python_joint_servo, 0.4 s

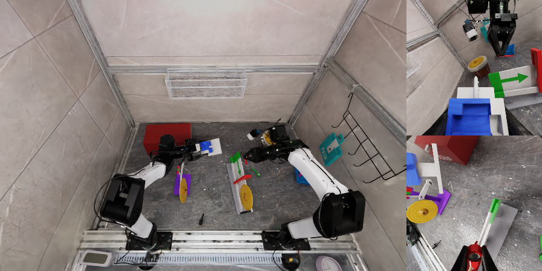R joints 10 84 71 -49 -35 -5, 326 -151 206, 27 63 -72, 48 -74 -47, 17. L joints -15 92 49 33 60 40, 354 59 241, 25 -97 -8, -84 -18 -51, 56. Camera -116 60 901, 64 0 -77, 0 -100 0
right.servo_j([0.178, 1.470, 1.242, -0.854, -0.615, -0.088])
right.gripper.move(0.017)
left.servo_j([-0.255, 1.605, 0.847, 0.584, 1.051, 0.697])
left.gripper.move(0.056)

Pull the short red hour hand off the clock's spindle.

right.servo_j([0.119, 1.422, 1.089, -0.882, -0.453, -0.144])
right.gripper.move(0.000)
left.gripper.move(0.016)
